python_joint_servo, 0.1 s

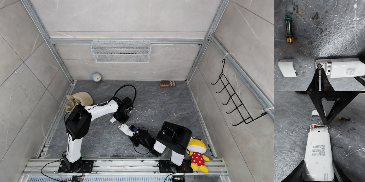R joints 57 102 11 60 6 3, 202 -28 15, 56 66 -50, 77 -64 2, 53. L joints -42 117 87 -58 0 -3, 285 41 42, 0 -1 -100, -64 -77 0, 5. Camera -127 -60 893, 64 -1 -77, 0 -100 1
right.servo_j([0.987, 1.778, 0.200, 1.046, 0.105, 0.052])
right.gripper.move(0.053)
left.servo_j([-0.738, 2.047, 1.511, -1.017, -0.001, -0.053])
left.gripper.move(0.005)

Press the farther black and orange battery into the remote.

right.servo_j([0.990, 1.794, 0.196, 1.037, 0.106, 0.056])
right.gripper.move(0.041)
left.servo_j([-0.736, 2.058, 1.469, -0.975, 0.000, -0.051])
left.gripper.move(0.004)
